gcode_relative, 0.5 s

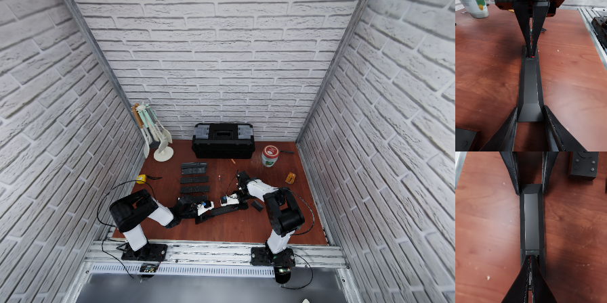R 230 -118 28, -14 45 -88, 97 25 -3, 3. L 199 3 13, 23 -81 -54, -96 -27 0, 41. Camera -112 -102 932, 63 2 -77, 3 -100 -1

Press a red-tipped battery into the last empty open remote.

T1 G91 G1 X7.9 Y-6.3 Z39.5 A-1.4 B-2.2 C0.6 S26.1
T2 G91 G1 X0.2 Y-0.1 Z0.0 A-0.1 B0.2 C0.2 S29.7
